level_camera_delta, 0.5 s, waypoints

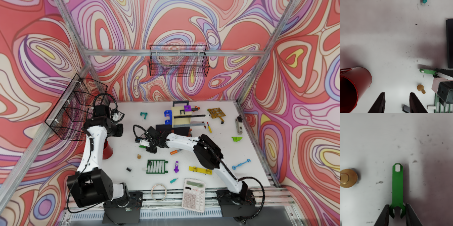R -142 863 418, -51 84 17, 14 -12 98, 20. L -291 689 426, 4 91 40, 100 -5 1, 30. Camera 890, 1 77 64, 100 -1 0

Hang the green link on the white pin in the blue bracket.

R530450510537464484480 L500500500500500500499
